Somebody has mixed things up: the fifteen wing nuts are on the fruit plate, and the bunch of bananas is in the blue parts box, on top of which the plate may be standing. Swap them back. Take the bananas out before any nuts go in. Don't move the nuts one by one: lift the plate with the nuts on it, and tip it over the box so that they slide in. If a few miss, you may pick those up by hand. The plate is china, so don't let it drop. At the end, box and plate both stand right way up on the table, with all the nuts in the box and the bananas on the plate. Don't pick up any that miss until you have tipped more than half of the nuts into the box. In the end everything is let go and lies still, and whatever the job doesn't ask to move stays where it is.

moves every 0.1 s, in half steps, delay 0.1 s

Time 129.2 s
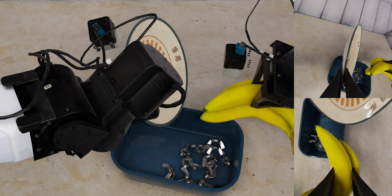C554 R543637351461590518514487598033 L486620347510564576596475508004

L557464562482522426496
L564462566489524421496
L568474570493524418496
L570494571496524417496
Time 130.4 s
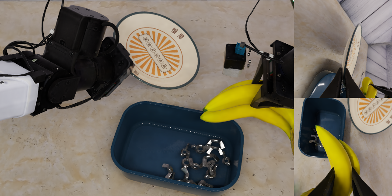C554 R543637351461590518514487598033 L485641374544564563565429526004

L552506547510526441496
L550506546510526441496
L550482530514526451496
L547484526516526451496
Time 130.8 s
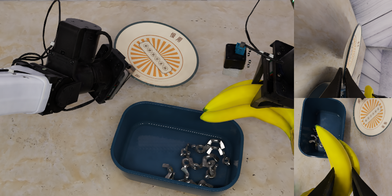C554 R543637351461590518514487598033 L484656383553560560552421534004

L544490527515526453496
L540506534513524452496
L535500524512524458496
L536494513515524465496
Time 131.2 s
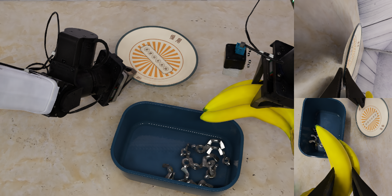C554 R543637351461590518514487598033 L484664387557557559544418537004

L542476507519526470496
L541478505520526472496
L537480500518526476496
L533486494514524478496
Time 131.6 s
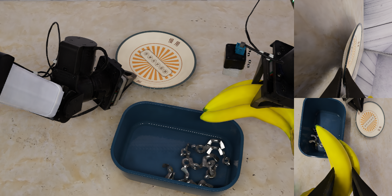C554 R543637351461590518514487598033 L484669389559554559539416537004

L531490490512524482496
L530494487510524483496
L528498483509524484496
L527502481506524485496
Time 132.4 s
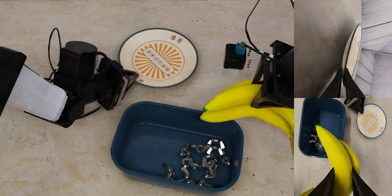C554 R543637351461590518514487598033 L486671391562549561536413533004

L520510472500524491496
L520510472500522491496
L520510472500522491496
L520510472500522491496
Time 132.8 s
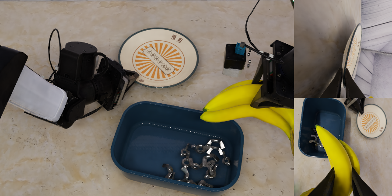C554 R543637351461590518514487598033 L486671392562548561536412533004

L520508472499522493496
L518506471498522495496
L518506471496520495496
L518504476496516495496
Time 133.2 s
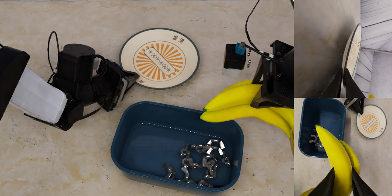C554 R543637351461590518514487598033 L486672391565546560535411530004

L516504479496512495496
L511504485497508498496
L507502492
L502502497
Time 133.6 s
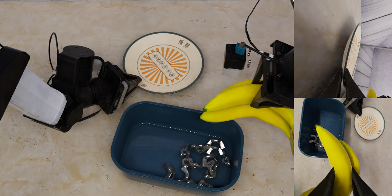C554 R543637351461590518514487598033 L488672389569546556535411529004

hold
hold
hold
R487502527499510502490 L499500502498498499514
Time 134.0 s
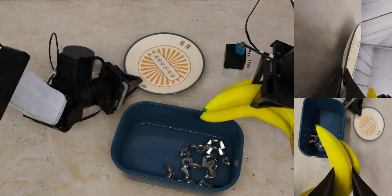C554 R543637351461590518514487598033 L488672388570545555536411528004

R474506554498520503490 L499500502498498499514
R462506580498530503490 L497498501497498501511
R468496578504528505490
R465490583507534504490 L496498503497498501517
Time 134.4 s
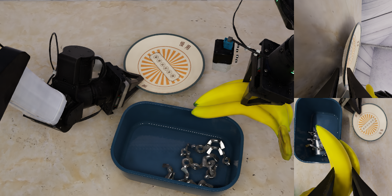C554 R539641357462591516520492598033 L488672388570546555536411529016

R462492584506536506490 L498494503500498500517
R453496595504540505490 L497500501499498502510
R465496579504534505490 L497508498496496503500
R465496579504536505490 L486504492496498503500
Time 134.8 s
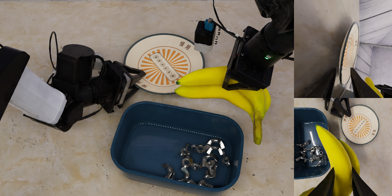C554 R533643367464591520533493594033 L489670389571544555535410527032

R464496581503540504490 L477502485
R455498592503542504490 L472498477
R451502596503544504490 L466498472494498503500
R454504594500546504490 L464498471494498503500
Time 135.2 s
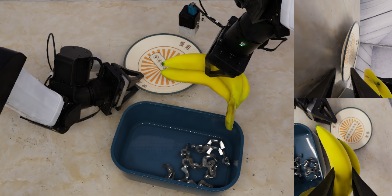C554 R527645377467592523548495588033 L487670386571545555535411528033

R457502593502546505490 L463498472494498503500
R463502582500546504490 L464470475498498503500
R467502571498544503490 L464442478502496501500
R469504563498544503490 L467418481507494499500
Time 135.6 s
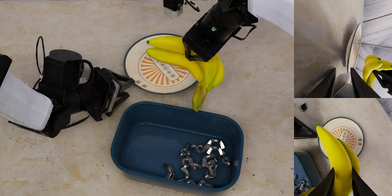C554 R518648391471592528565497576033 L481669381569550553536413534033

R477500549499536502490 L477418492513496498500
R479504546499536502490 L487444499510498499500
R480504544499536502490 L490476501
R478504547499536502490 L492492502
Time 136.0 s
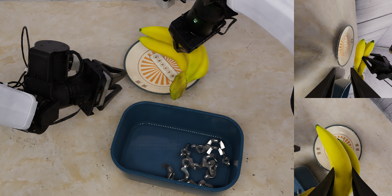C554 R514650397475592530575499566033 L479660380568547556535412532033

R480506539499532502490 L493486505507500499500
R484504532502526501490 L494482506510500499500
R489502524502520501490 L496482507510500499500
R492496523503518502490 L500480504508500498500
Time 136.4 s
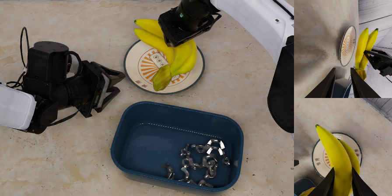C554 R510652402478592531583501556033 L478662379568549555535413534033

R491494525505516503490 L503478506508500498500
R493496526506514501490 L502482505508500498500
R490498526506514501490 L503490504
R491498525504512500490
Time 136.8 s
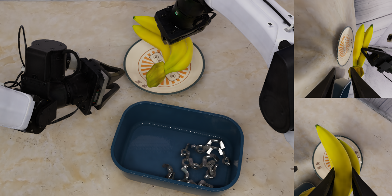C554 R508652404478592533586502552033 L478659380568546557535411530033

R495496518504510500490
R500496509503506499490 L500504500
R504498505 L499504497
R502496508504504500490 L498504499
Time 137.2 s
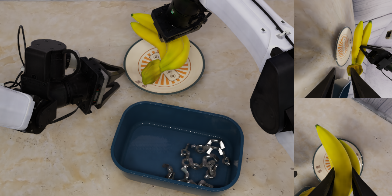C554 R507652406479592533587502550033 L478658380568545557534411529033

R501494510504504500490 L498504499
R501494510504504500490
R499488511506504501490
R498490508
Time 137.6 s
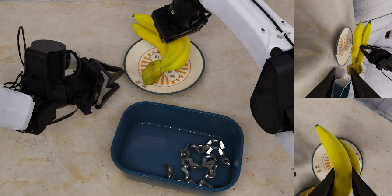C554 R508652406480592534588501548033 L478659380568545557534411530033

R499494506
R497494505
R497496501
hold
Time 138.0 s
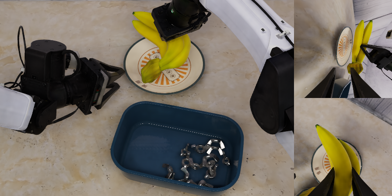C554 R508652407480591536588500547033 L478659380568545557534411530033

hold
R501494498
R500490500
R502488501
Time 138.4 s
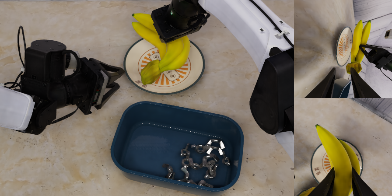C554 R507653407481592535588500548033 L478659380568545557534411530033

R502490501
R496504507505500503490
R493518512509500505490
R493516512509500505490
R492508514510500506490
R492498514510500506490
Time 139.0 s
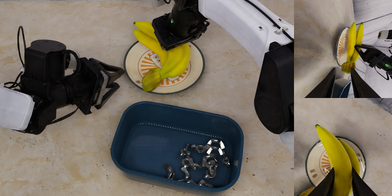C554 R508659406481592535588500548033 L478659380568545557534411530033

R496498507507500504490
R497494505505500503490
R499500502
R501506498499500502490
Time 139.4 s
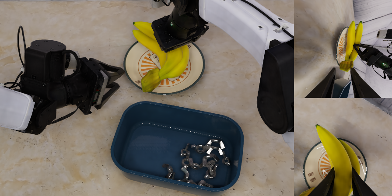C554 R507660407480591537588500548033 L478659380568545557534411530033

R503512495
R502518492
R504520493497500498490
R504520493
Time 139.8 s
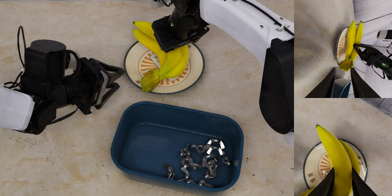C554 R507660407479590538588500547033 L478659380568546557534411530033

R504520493495498497490
R502520492494498499490
R502520492494498499490
R502520492495498497490
R504520493495498497490
R504520493495500497490
R504518493495500497490
R504518493495500497490
R504518493495500497490
R504516493
R504516493
R503514495
R503514495
R503512495
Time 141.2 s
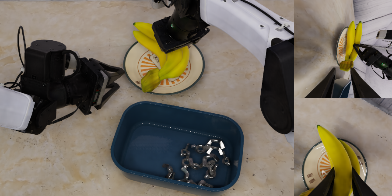C554 R508660407479590538588500547033 L478659380568546557535411530033

R502512497
R502510497
R501510498
R501508498
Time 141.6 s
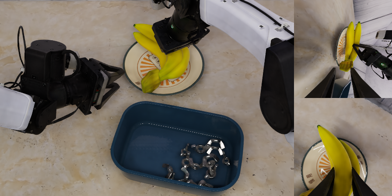C554 R508661406480591537588500547033 L478659380568546557535411530033

R501506498
R498504499
R498504499
R498504499
R498504499
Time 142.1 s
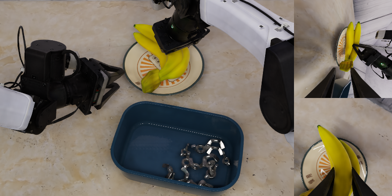C554 R508661406480591537588501547032 L478659380568546557535411530033

R498504499
R500504500
R500504500
hold
R498504499
hold
R501504498498500499518
R502504497498500499518
R502494492498500499522
R503472490500500500507
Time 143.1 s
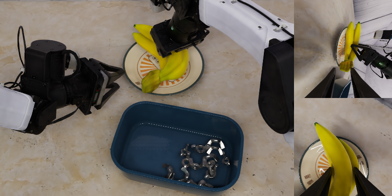C554 R508663406480591536588501547050 L478659380568546557535411530033

R507460488502500501510
R509448489503500502506
R512426484503500502506
R514404478
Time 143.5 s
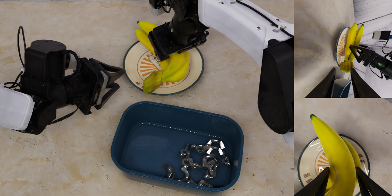C554 R508664405481592534588500548061 L478659380568546557535411530033

R520372472506502506500
R520344472509504508500
R512348486517504510500
R504358505523504513500
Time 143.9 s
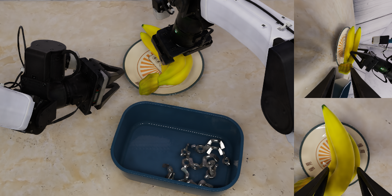C554 R512660398485596525587500549063 L478659380568546557535411530033

R498376515524504514500
R495392518524502514500
R494396522524502514500
R494396524526502515500
